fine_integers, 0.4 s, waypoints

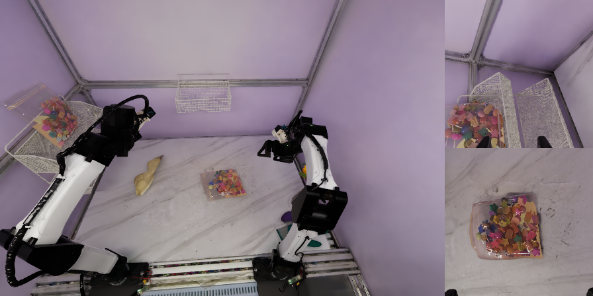R 377 -289 250, 33 51 -79, 13 -86 -50, 92. L 391 269 420, 84 42 -36, -16 -44 -88, 31. Camera -116 -64 842, 67 -3 -74, -3 -100 2
37666,-28858,24958,-25532,-510,-4805,9200,39055,26893,41972,-19068,7812,-9337,3108

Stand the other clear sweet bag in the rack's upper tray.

37666,-28850,24971,-25516,-531,-4814,9200,34377,16567,32153,-24123,3959,-9063,3000
